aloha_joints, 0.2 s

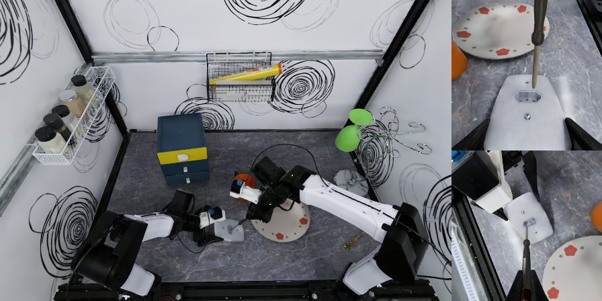R joints 44 91 74 -55 -20 -17, 209 -16 164, -3 44 -90, 90 -39 -22, 9. L joints -21 87 26 2 48 50, 210 90 55, 5 -82 -57, -100 -8 2, 81. Camera -119 74 886, 64 -1 -77, -1 -100 1
[-0.371, 1.510, 0.445, 0.035, 0.841, 0.874, 0.87, 0.776, 1.594, 1.294, -0.954, -0.349, -0.288, 0.10]

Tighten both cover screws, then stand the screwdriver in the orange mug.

[-0.371, 1.510, 0.445, 0.035, 0.841, 0.874, 0.80, 0.796, 1.620, 1.379, -0.980, -0.335, -0.907, 0.00]
